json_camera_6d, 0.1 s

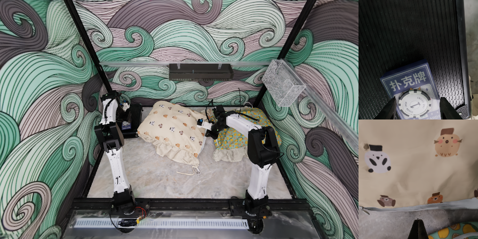R 178 103 951, -40 49 78, 34 -70 62, 0. L -367 10 1009, 5 50 86, 99 7 -11, 52. Camera 866, -1 -66 -75
{"right": {"position": [0.178, 0.103, 0.951], "rotation": [-0.851, -0.513, -0.114, 0.342, -0.705, 0.621], "gripper": 0.000}, "left": {"position": [-0.367, 0.010, 1.009], "rotation": [0.116, -0.861, 0.495, 0.992, 0.073, -0.105], "gripper": 0.052}}

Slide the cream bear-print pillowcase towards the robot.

{"right": {"position": [0.178, 0.103, 0.951], "rotation": [-0.851, -0.513, -0.114, 0.342, -0.705, 0.621], "gripper": 0.000}, "left": {"position": [-0.368, 0.001, 0.993], "rotation": [0.114, -0.858, 0.500, 0.993, 0.077, -0.093], "gripper": 0.054}}
